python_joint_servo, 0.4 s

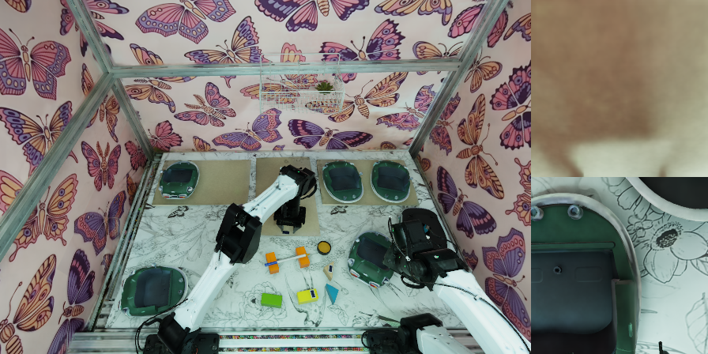R joints 10 51 35 -51 15 41, 200 -313 101, 41 -20 -89, -56 -83 -7, 44. L joints -40 153 142 -88 5 -29, 356 -6 19, -16 2 -99, -16 -99 0, 37. Camera -116 61 883, 63 1 -77, -1 -100 -2
right.servo_j([0.176, 0.887, 0.612, -0.897, 0.270, 0.723])
right.gripper.move(0.044)
left.servo_j([-0.693, 2.673, 2.480, -1.528, 0.089, -0.514])
left.gripper.move(0.037)

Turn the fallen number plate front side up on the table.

right.servo_j([0.180, 0.890, 0.610, -0.892, 0.292, 0.740])
left.servo_j([-0.678, 2.674, 2.466, -1.546, 0.099, -0.506])
left.gripper.move(0.038)
